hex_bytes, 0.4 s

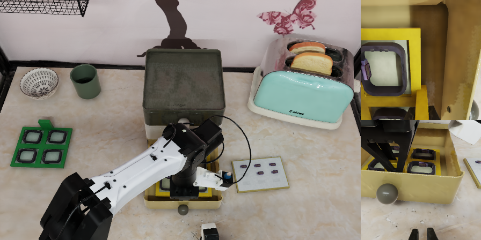R 73 817 199, -10 33 94, 99 -2 11, 11. L 25 815 299, 5 100 -5, -2 -5 -100, 10. Camera 867, 1 84 54, 100 -2 0

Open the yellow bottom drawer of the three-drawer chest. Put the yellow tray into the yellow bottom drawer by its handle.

800800800800800800E5C8077F5887802809807FFF
